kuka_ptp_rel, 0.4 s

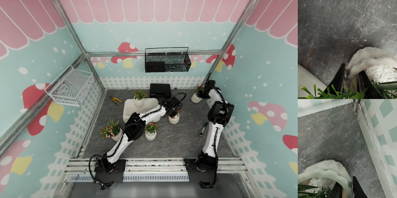R joints -18 143 127 -42 1 -1, 575 -498 66, 49 -19 -85, -31 -95 3, 17. L joints -52 141 124 -41 -1 1, 382 -163 66, 34 -38 -86, -78 -63 -3, 16. Camera -56 44 796, 63 0 -77, -1 -100 0

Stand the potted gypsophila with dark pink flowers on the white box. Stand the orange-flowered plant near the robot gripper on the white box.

R: PTP_REL {A1 -0.03, A2 0.16, A3 4.14, A4 -3.84, A5 0.02, A6 -0.01}
R: GRIP(0.0)
L: PTP_REL {A1 -0.09, A2 -0.45, A3 3.24, A4 -3.43, A5 -0.28, A6 -0.45}
L: GRIP(0.0)
